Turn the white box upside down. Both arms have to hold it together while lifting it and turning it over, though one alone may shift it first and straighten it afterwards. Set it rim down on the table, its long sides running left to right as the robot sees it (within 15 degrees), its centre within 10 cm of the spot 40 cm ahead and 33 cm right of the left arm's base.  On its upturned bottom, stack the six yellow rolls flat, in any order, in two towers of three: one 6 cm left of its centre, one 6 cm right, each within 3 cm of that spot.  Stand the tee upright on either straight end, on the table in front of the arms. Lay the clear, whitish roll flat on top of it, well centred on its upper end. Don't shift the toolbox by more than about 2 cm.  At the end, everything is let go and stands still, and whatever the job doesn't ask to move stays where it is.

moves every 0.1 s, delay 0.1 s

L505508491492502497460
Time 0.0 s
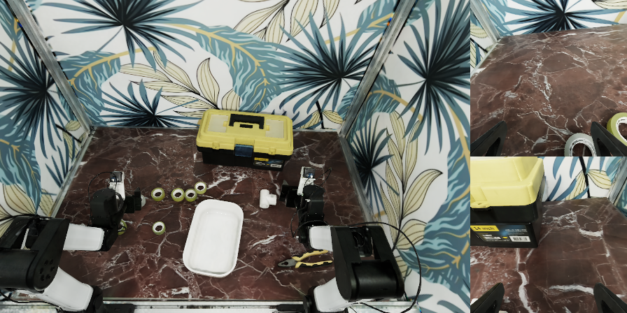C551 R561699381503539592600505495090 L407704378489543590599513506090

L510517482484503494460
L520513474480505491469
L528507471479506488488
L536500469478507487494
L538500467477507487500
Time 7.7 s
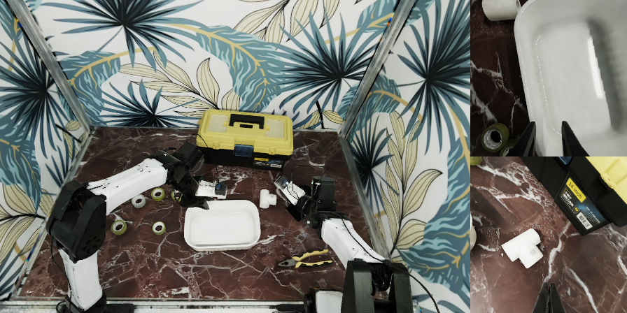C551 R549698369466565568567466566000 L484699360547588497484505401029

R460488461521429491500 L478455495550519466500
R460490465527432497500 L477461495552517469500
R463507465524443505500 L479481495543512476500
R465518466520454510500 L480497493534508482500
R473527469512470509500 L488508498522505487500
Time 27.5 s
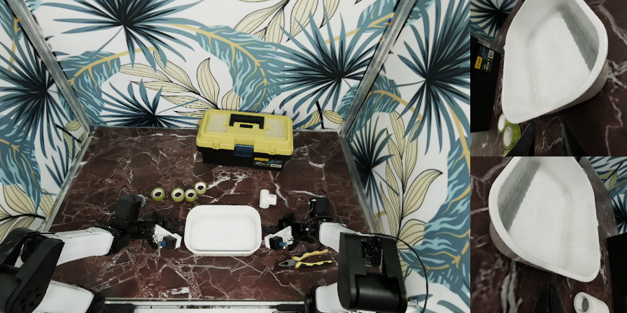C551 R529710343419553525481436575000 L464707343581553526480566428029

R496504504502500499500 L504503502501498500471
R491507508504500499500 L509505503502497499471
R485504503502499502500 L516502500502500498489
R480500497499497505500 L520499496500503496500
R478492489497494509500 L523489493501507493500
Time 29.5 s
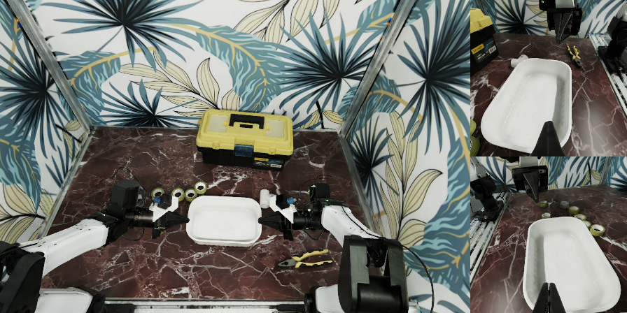C551 R522688340405531510514513598000 L470686341594534509512492401000

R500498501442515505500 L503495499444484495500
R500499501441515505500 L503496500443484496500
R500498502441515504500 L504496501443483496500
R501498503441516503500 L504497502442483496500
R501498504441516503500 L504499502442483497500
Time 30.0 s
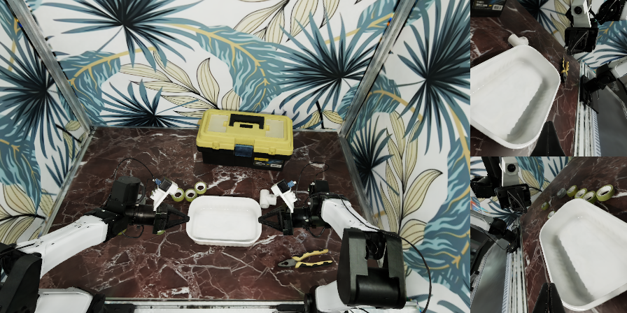C551 R522687339405531506527571565000 L471685341594533507528434430000

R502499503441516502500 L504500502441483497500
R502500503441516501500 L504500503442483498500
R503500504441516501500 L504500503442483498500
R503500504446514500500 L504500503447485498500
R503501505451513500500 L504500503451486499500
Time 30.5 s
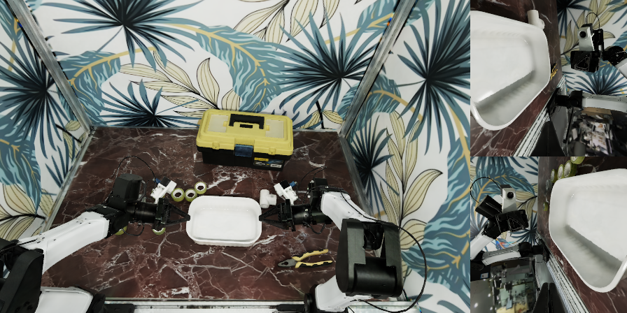C551 R522686340405530504530595500000 L471685340594534505534406493000

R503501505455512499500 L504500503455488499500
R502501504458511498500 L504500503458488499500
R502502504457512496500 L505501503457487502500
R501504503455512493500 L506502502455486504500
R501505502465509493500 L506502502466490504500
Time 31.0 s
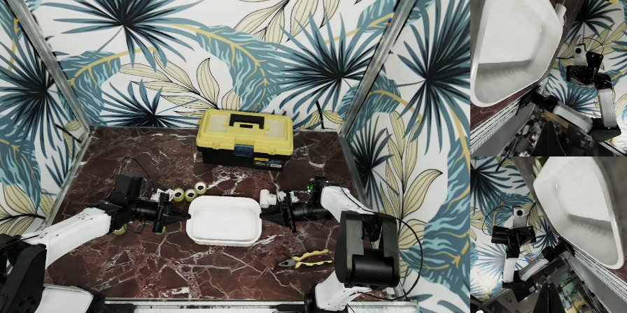C551 R523685341405531502525582448000 L472685340594534502530416545000

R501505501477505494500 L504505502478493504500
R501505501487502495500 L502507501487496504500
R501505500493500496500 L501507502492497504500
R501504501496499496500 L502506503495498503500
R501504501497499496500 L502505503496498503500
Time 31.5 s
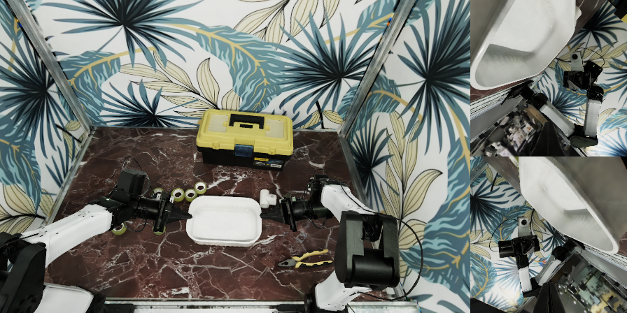C551 R523685341406534502523567429000 L472684340593536500527428564000

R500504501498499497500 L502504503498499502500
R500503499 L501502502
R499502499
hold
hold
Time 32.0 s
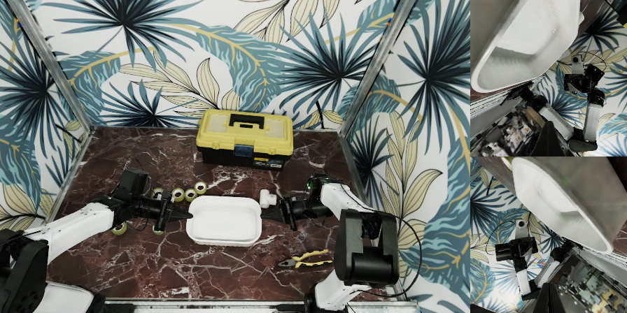C551 R523686342407537500525564428000 L473685341593538501528431566000

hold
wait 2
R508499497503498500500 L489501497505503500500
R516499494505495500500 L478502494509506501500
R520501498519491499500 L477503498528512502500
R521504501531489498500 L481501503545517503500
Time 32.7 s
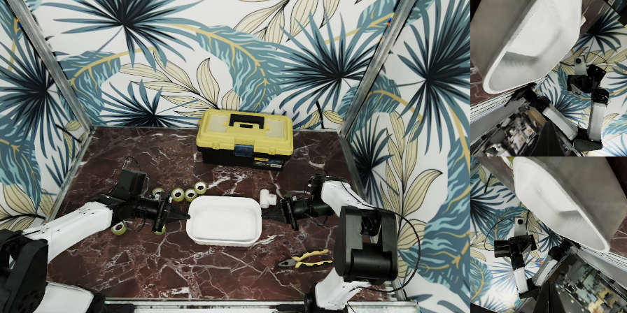C551 R525686342407537499527567430000 L469687341592540501531428563000

R515507503548483495500 L489503504561524504500
R511510505559479494500 L492505507570527505500
R508512507567476492500 L492508510574528507500
R507513508570474491500 L493512511575528509500
R505513507571473490500 L494515511575528511500
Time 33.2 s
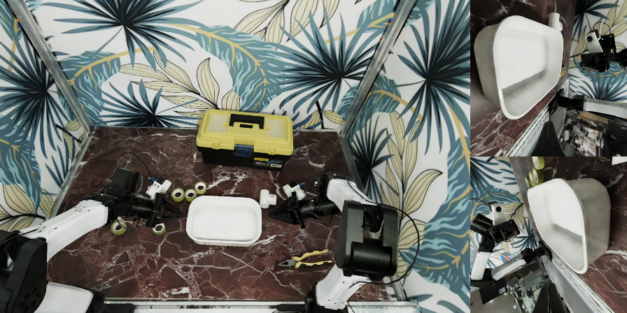C551 R530689343409541501539589475000 L466688343591542504542409502000

R504512507572473489500 L494518510574528512500
R503512507572472488500 L494519509573529513500
R503512507571472488500 L495518510573530514500
R503512508571471486500 L496517510573531515500
R501512508571470485500 L496517510573531516500
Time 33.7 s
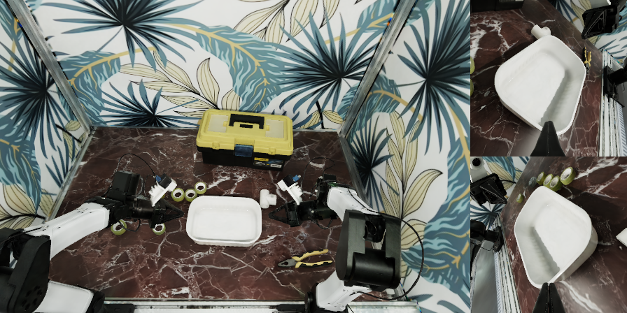C551 R532695347413548510543564564000 L464692348587548512535457417000

R500511508571469484500 L496518510572532517500
R500511510571469483500 L497518509571532519500
R501511510570470482500 L498519507563530518500
R501511510569470481500 L499520504555527516500
R499512507561473482500 L499522503544523514500
